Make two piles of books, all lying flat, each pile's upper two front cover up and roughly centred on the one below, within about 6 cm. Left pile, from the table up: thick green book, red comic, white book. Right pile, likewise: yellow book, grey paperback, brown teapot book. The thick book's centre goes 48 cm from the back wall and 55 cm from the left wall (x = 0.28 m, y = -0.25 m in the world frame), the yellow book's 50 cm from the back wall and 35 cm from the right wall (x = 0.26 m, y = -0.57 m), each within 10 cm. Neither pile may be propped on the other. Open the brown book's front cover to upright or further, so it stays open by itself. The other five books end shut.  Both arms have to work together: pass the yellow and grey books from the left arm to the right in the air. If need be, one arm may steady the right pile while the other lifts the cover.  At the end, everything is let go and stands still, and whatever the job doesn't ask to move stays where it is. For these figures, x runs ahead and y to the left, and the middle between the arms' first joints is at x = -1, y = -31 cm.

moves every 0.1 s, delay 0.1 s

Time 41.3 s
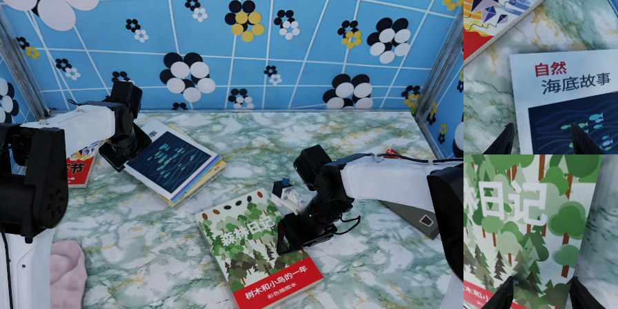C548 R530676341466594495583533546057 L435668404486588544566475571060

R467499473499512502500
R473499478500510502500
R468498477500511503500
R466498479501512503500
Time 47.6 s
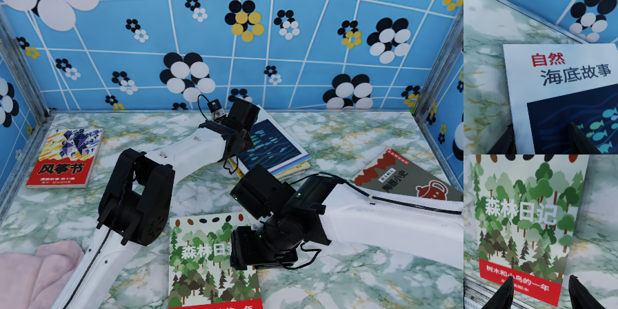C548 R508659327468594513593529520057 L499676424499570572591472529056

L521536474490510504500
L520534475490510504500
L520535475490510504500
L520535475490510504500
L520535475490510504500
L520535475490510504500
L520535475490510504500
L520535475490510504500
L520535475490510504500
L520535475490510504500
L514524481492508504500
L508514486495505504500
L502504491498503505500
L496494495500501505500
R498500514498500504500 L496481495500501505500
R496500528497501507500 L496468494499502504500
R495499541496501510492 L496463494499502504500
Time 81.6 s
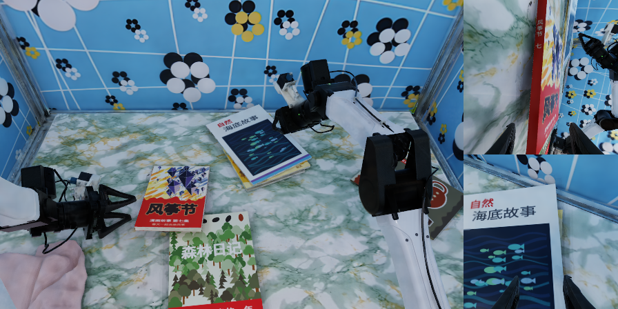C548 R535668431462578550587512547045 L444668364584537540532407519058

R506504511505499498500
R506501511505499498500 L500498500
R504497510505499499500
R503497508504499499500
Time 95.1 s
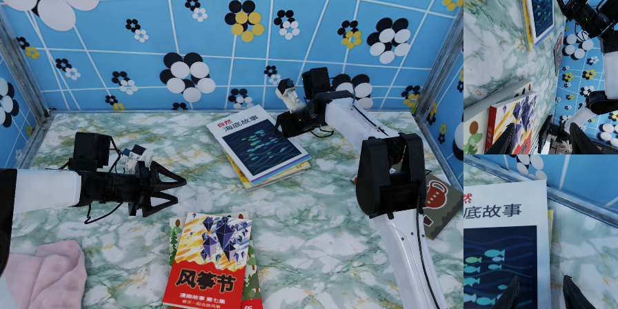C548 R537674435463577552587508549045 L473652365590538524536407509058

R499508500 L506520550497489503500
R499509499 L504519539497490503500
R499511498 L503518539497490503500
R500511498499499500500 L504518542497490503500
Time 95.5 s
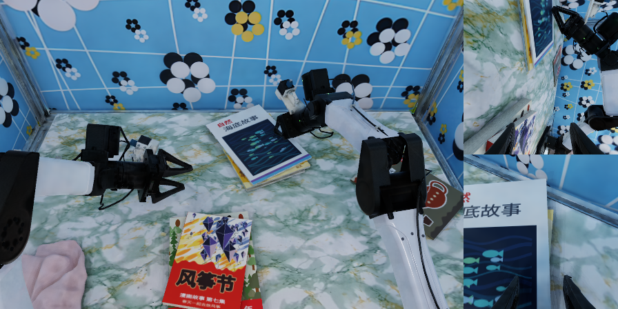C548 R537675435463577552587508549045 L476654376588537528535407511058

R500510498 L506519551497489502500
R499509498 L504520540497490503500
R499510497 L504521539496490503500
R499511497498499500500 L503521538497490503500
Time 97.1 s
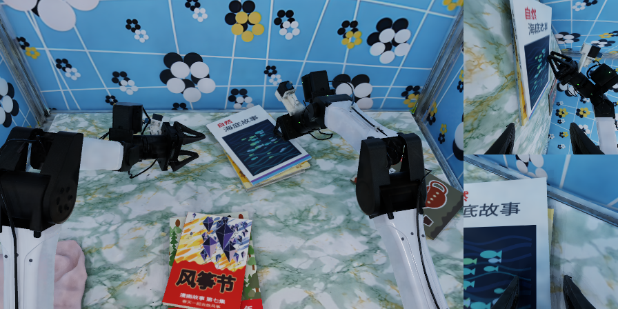C548 R536675435463576553587508550045 L481659405585535540531406515058

R501511495497500499500 L498520511497494503500
R501511495497500499500 L498519509497495503500
R501511495497500499500 L498518508497495503500
R501511495497500499500 L498518508497495503500
R501511495497500499500 L497519508497495503500
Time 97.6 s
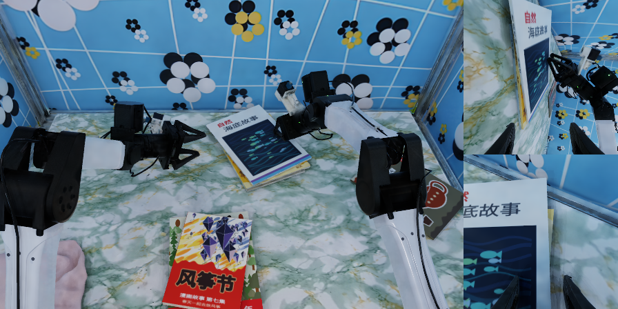C548 R536675435463576553586508550045 L481659406585535541531406516058

R501511495497500499500 L498517506497495503500
R501511495497500499500 L498511504498496502500
R501511495497500499500 L499503503
R501511495497500499500
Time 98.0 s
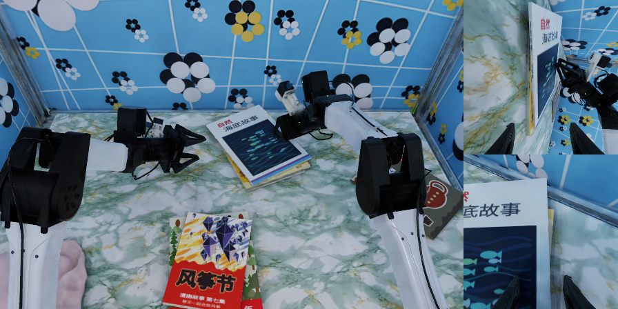C548 R536675435463576553586508550045 L480664407582538543533408520058

R501511495497500499500
R501511495497500499500
R501511495497500499500
R501511495497500499500
R499508494497500499500
R496506493497499500500
R493507490496499500500
R489507488496499500500
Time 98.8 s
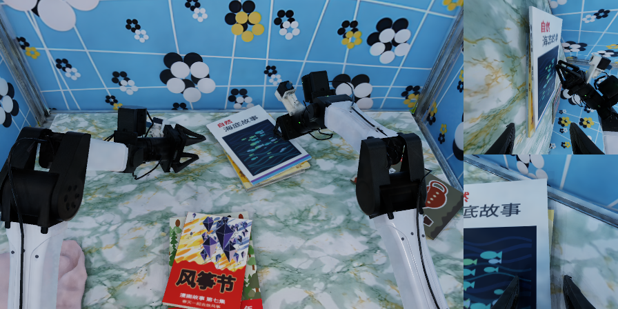C548 R536675436462576553586508550045 L480664408581538544533408520058

R484508483495499500500
R479508479493499499500
R475508476492500499500
R471508473491500499500
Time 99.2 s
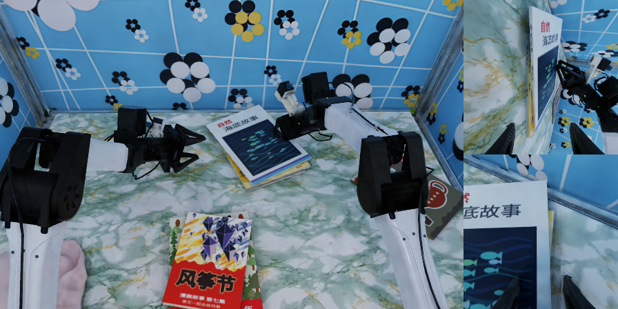C548 R535675435463575555587506549045 L480664408581538544533408520058

R470508470490500499500
R472508470489500499500
R477508472489500499500
R477508472489500500500
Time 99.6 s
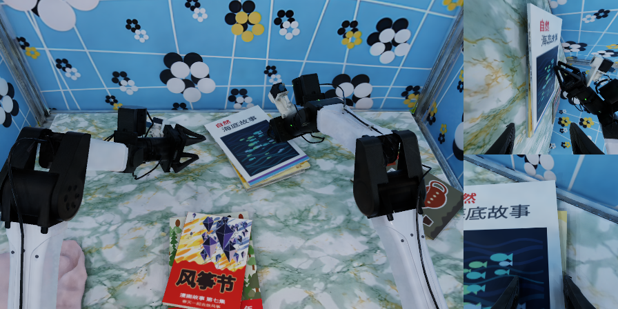C548 R532675434466576556588505547045 L480664408581538544533408520058

R476508471489499500500
R475508469488499500500
R476508470489498500500
R475508469488498500500
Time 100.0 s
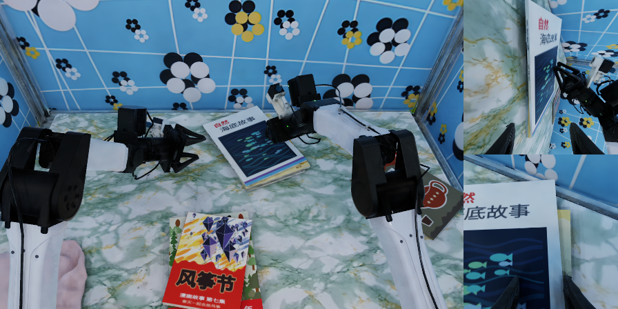C548 R530675433468576556589504545045 L480664408581538544533408520058

R476508469488498501500
R478508470489498501500
R480508471489497501500
R481508473489497501500
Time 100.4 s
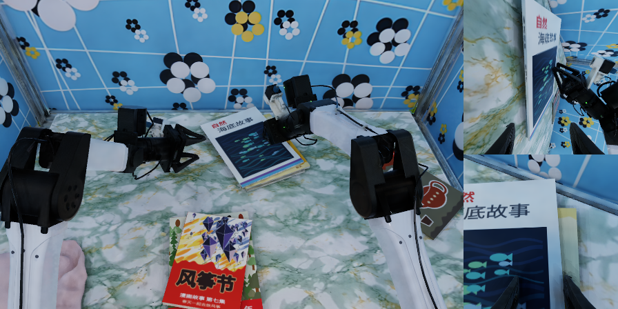C548 R528675431469577556590504544045 L480664408582538543533408520058

R482508474489497501500
R482508474489497501500
R482507474489497501500
R482508474489496501500
R482508474489496501500
R482507474489496501500
R482507474489496501500
R487507480492497502500 L501504514
R492506485495497503500 L503508528500501500500
R496505491498497504500 L504513540
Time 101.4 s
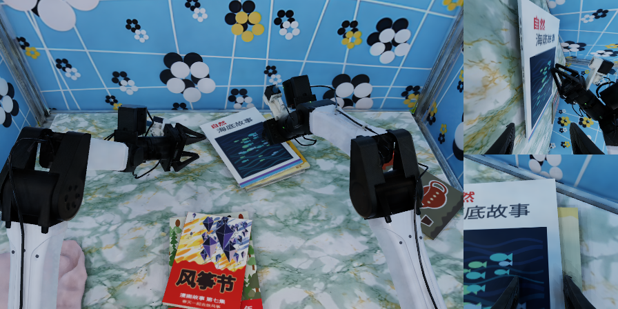C548 R528675431469577556590504544045 L481662412582536544532407517058

R495505490497497504500 L501519526497501501500
R495505489496498503500 L504527511494501502500
R495505489495498501500 L508529502494501502500
R495506489495498501500 L510526504496500502500
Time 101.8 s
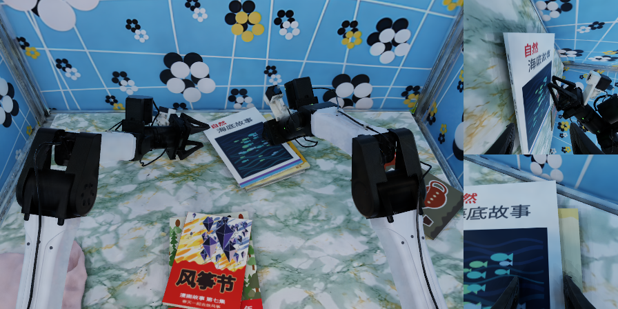C548 R528675431467575557589506545045 L483665419583536544532407516058

R495505489495498501500 L512525504497500501500
R495506489495498501500 L511522503496499502500
R495505489495498501500 L508520504496498502500
R495505489495498501500 L506515506497498502500
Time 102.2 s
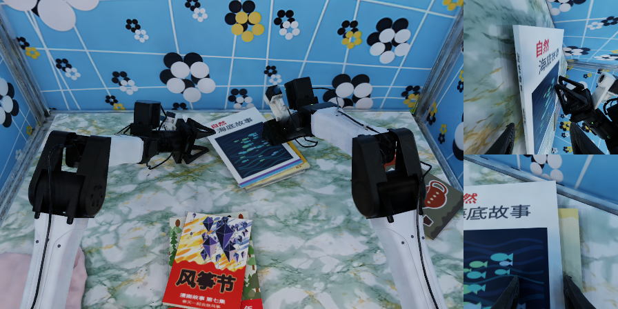C548 R528675431467575557589506545045 L487670420584537541532407517058

R495505489495498501500 L506514507497497502500
R495505489495498501500 L508514508497497502500
R495505489495498501500 L511514508496497502500
R495505489495498501500 L512515508496497502500
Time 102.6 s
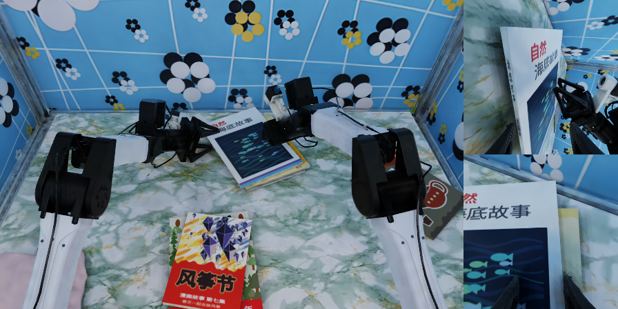C548 R528675431467575557589506545045 L490670422584536541532407516058

R495505489495498501500 L511515508495497502500
R495506489495498501500 L508514507496497502500
R495505489495498501500 L507512506496497502500
R495506489495498501500 L504508504497497502500
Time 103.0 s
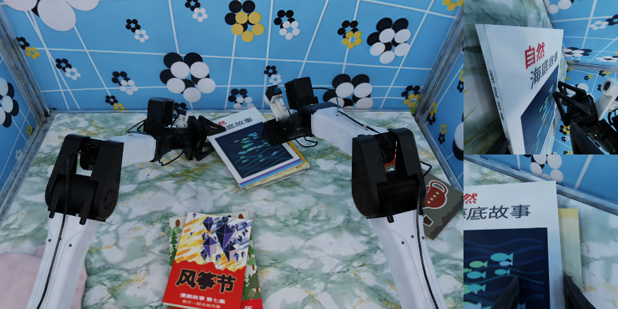C548 R528675431467575557589506545045 L493671424584537541532407517058

R495506489495498501500 L502505504498498501500
R495506489495498501500 L500504503499498500483
R495506489495498501500 L498504502500498499483
R495506489495498501500 L498503501502498496470
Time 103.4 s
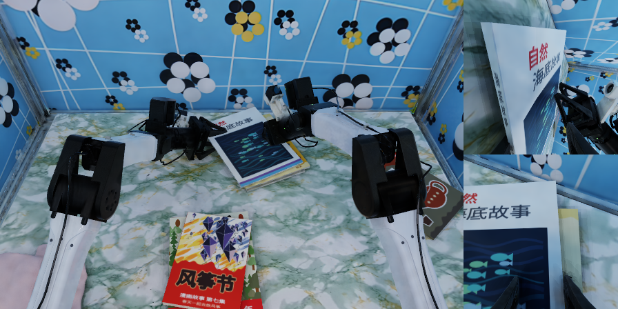C548 R528675431466575557589506545045 L493673424583538541533408520042

R495506489495498501500 L498499501504499494479
R499498492496499501500 L498495501506499492467
R503489495497499501500 L500489502507500491477
R507484497496499501500 L501484502508501491491
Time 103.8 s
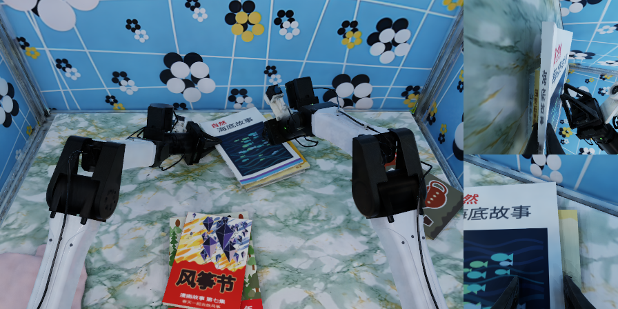C548 R529675432466575557589506545045 L493672424585532543528405515003

R509480498496499501500 L499492501501498493500
R509478499497498501500 L498495501500498495500
R509477503 L497497501499498496500
R509476506 L496499500498498497497
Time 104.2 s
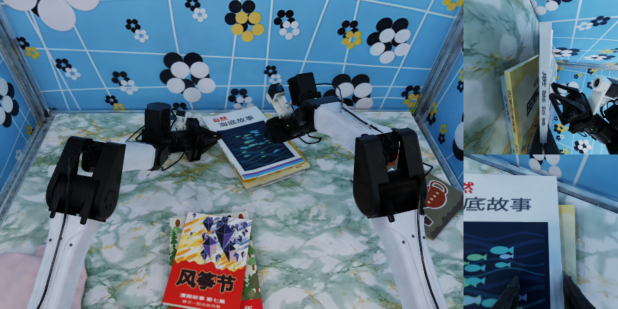C548 R531674430467578553589507545045 L493669424586525544523403511003

R507475508503499502500 L496500500498498498497
R506474509504499502500 L496501500498498499497
R505473511505499503500 L497501500498498499497
R505472512505499503500 L497501500498498498497
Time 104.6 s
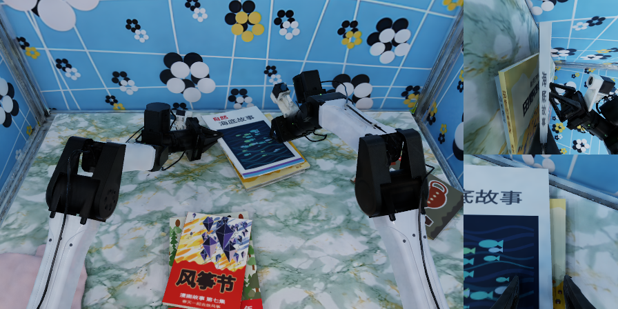C548 R534674430468580551589507545045 L494669424587524544522403510003

R505471512505499504500 L496500500498498498497
R502472511505499503500 L496501500497498499497
R500473509506499503500 L497501500497499499497
R497474508506499503500 L497502500
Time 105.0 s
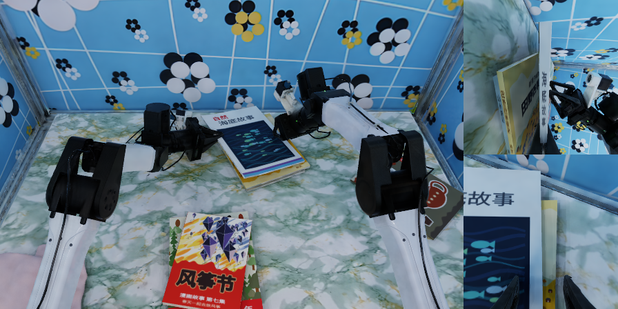C548 R536673431468580550589508545045 L494668424587523544521403510003

R497475507506499504500 L497501500
R497474507506499504500 L498502499
R497475507506499504500 L499502499
R497475508506500503500 L499501499
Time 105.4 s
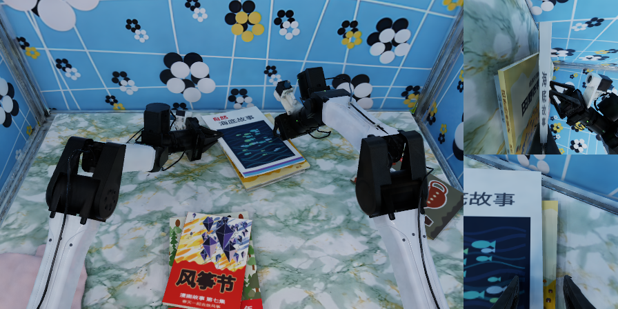C548 R535673431467580550589508545045 L494669424587523544520403512003

R498476508506500502500
R499477507505500502500
R500478506505501502500
R500479506504501501500
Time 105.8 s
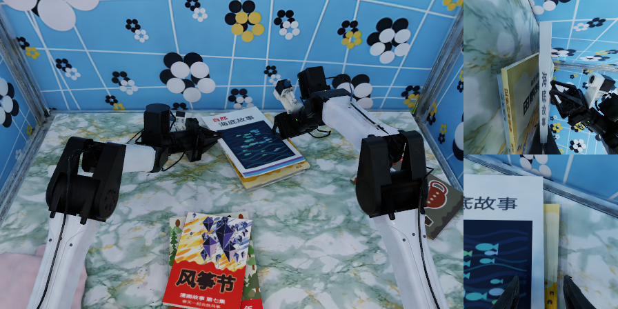C548 R535671432465579551588509546045 L494669424587523544520403512003

R500483504503501501500
R500490502
hold
R500504498
